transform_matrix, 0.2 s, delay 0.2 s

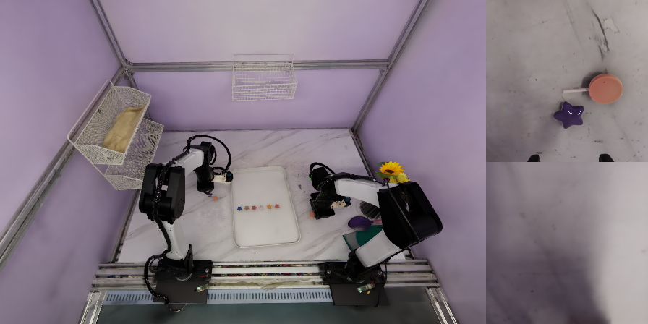R 228 -218 13, 0 0 -100, -99 -16 0, 35. L 319 252 54, -1 1 -100, -99 -13 1, 31. Camera -154 78 861, 61 2 -79, 2 -100 -1
right matrix: 0.157 -0.988 -0.002 0.228 -0.988 -0.157 0.003 -0.218 -0.003 0.002 -1.000 0.013; gripper: 0.035
left matrix: 0.132 -0.991 -0.007 0.319 -0.991 -0.132 0.007 0.252 -0.007 0.006 -1.000 0.054; gripper: 0.031

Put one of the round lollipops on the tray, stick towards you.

right matrix: 0.204 -0.979 -0.004 0.226 -0.979 -0.204 0.001 -0.217 -0.002 0.003 -1.000 0.046; gripper: 0.031
left matrix: 0.131 -0.991 -0.007 0.319 -0.991 -0.131 0.006 0.252 -0.007 0.006 -1.000 0.054
